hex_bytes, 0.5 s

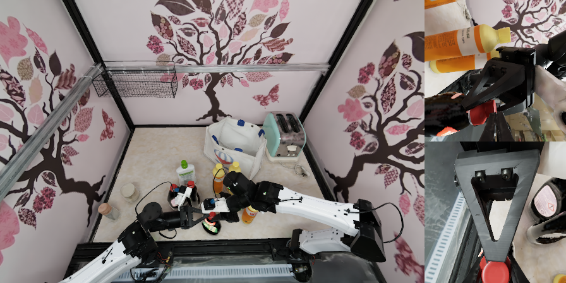R 3 673 203, -72 67 -17, -23 0 97, 28. L -22 645 196, 98 8 17, 11 -98 -15, 0. Camera 856, 0 76 64, 100 0 0

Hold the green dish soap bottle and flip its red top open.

8177FF7E27F782F7EEFFF81B87683A800800800FFF
